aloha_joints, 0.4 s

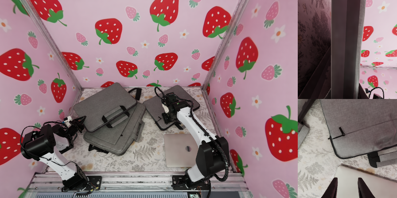R joints 19 90 77 -60 1 0, 327 -199 150, 29 9 -95, 31 -95 1, 35. L joints 33 110 28 71 61 -80, 376 378 96, 88 -47 -9, 8 -4 100, 23. Camera -92 -88 879, 63 1 -78, 0 -100 -2
[0.583, 1.920, 0.482, 1.240, 1.070, -1.390, 0.25, 0.333, 1.565, 1.341, -1.047, 0.014, -0.004, 0.38]

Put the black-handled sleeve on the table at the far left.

[0.552, 1.855, 0.375, 1.356, 0.728, -1.468, 0.00, 0.333, 1.565, 1.341, -1.047, 0.014, -0.004, 0.39]
